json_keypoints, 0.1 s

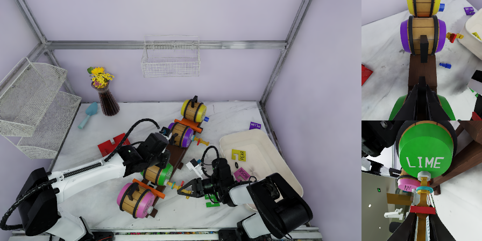R 154 -60 104, -12 98 -17, 29 -12 -95, 19. L 298 10 155, 58 -30 -76, -46 -89 0, 14. Camera -126 -55 884, 64 -1 -77, -2 -100 0
{"right": {"points": [169.0, -177.2, 124.1, 148.6, -57.3, 122.9, 160.2, -62.2, 85.6]}, "left": {"points": [229.1, 45.5, 246.4, 290.6, -5.2, 155.1, 306.2, 25.0, 155.2]}}

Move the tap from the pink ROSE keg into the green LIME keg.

{"right": {"points": [173.7, -171.7, 126.3, 156.4, -52.9, 116.5, 162.5, -55.3, 97.6]}, "left": {"points": [228.8, 43.9, 247.5, 293.7, -2.2, 157.1, 303.0, 15.5, 157.0]}}
